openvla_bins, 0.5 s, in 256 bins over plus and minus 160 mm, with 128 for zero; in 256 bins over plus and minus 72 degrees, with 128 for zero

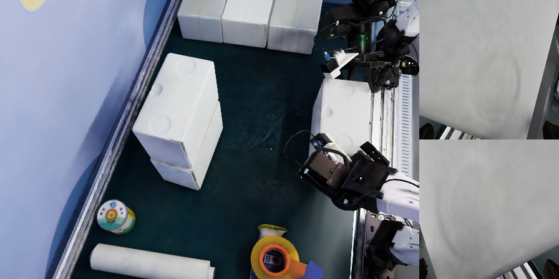R 416 -148 881, 17 94 29, -30 -24 92, 96. L 357 50 784, 47 -34 82, 55 -61 -57, 96. Camera 896, -10 -43 -90

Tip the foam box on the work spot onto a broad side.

128 128 128 128 128 128 254 128 128 128 128 128 128 253
